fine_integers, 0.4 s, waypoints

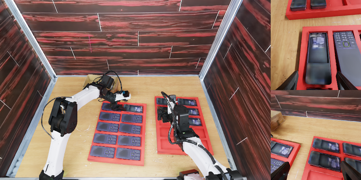R 353 -244 164, 90 15 -41, 17 -99 0, 88. L 435 -5 66, -3 -72 -70, -100 8 -5, 65. Camera -109 -79 879, 63 1 -77, 0 -100 -1
35265,-24443,16406,-25533,-2117,-16535,8785,43505,-521,6644,16609,-18398,7527,6454

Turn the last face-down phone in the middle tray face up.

34698,-24622,15978,-25615,-2175,-16410,8900,43559,-439,6446,16663,-18372,7467,6350
